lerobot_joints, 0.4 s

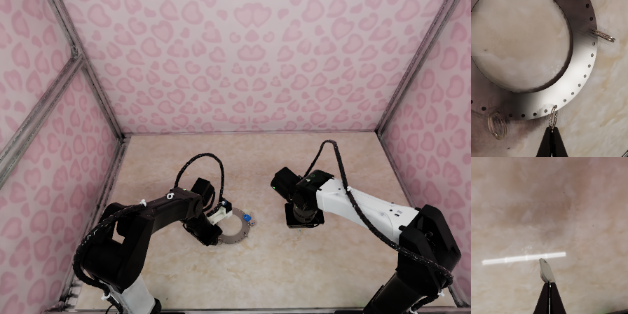R joints 39 96 72 -64 14 40, 261 -142 107, 17 -16 -97, -3 -99 16, 2. L joints -24 97 53 -43 20 18, 236 135 28, -10 -33 -94, -66 -68 31, 3. Camera -123 56 879, 64 1 -77, -1 -100 -1
{"right_j1.pos": 39.5, "right_j2.pos": 95.7, "right_j3.pos": 72.3, "right_j4.pos": -64.5, "right_j5.pos": 13.7, "right_j6.pos": 40.2, "right_grip.pos": 2, "left_j1.pos": -24.1, "left_j2.pos": 97.0, "left_j3.pos": 52.9, "left_j4.pos": -42.5, "left_j5.pos": 20.0, "left_j6.pos": 18.2, "left_grip.pos": 3}

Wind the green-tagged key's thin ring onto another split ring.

{"right_j1.pos": 42.5, "right_j2.pos": 89.8, "right_j3.pos": 63.6, "right_j4.pos": -45.9, "right_j5.pos": 1.4, "right_j6.pos": 32.2, "right_grip.pos": 0, "left_j1.pos": -32.7, "left_j2.pos": 101.8, "left_j3.pos": 61.8, "left_j4.pos": -52.8, "left_j5.pos": 2.7, "left_j6.pos": 16.0, "left_grip.pos": 0}
